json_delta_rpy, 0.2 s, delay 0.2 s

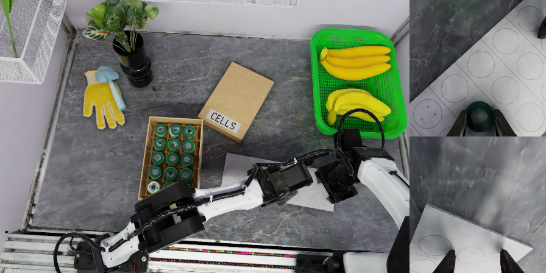R 218 -297 18, -9 0 -100, -91 -41 8, 49. L 233 -168 18, 30 -38 -88, -78 -63 1, 30. Camera 43 53 901, 34 2 -94, 6 -100 0

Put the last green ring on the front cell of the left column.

{"right": {"grip": 0.55}, "left": {"position": {"x": -4.7, "y": 27.4, "z": 35.0}, "rotation": {"roll": 0.0, "pitch": -0.7, "yaw": 0.6}, "grip": 0.28}}
